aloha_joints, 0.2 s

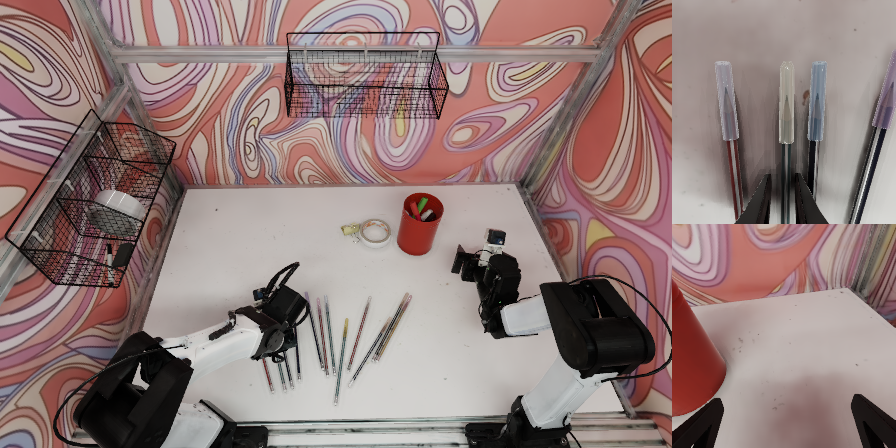R joints 4 100 26 56 12 4, 420 -310 92, 94 -14 -30, -15 -99 -1, 92. L joints -33 79 32 -30 -16 -49, 220 214 14, 32 11 -94, 31 -95 -1, 19. Camera -117 64 875, 63 -1 -78, -1 -100 0
[-0.578, 1.387, 0.562, -0.522, -0.275, -0.861, 0.20, 0.070, 1.747, 0.457, 0.974, 0.202, 0.076, 1.00]

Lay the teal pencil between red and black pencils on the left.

[-0.577, 1.396, 0.552, -0.507, -0.269, -0.853, 0.19, 0.070, 1.747, 0.457, 0.974, 0.202, 0.076, 1.00]
